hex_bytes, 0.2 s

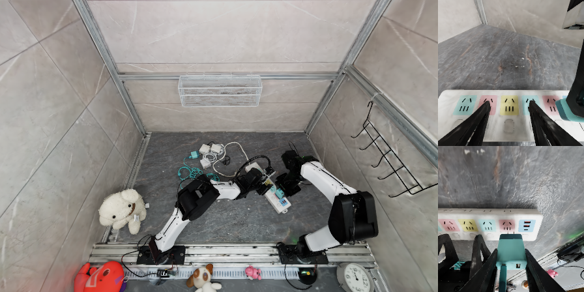R 309 801 366, -11 99 -3, 49 3 -87, 40. L 257 834 444, 76 51 42, 49 0 -87, 59. Camera 897, 0 77 64, 100 0 0

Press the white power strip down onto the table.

7FD805801800800800FFF7FF80280280080080056F
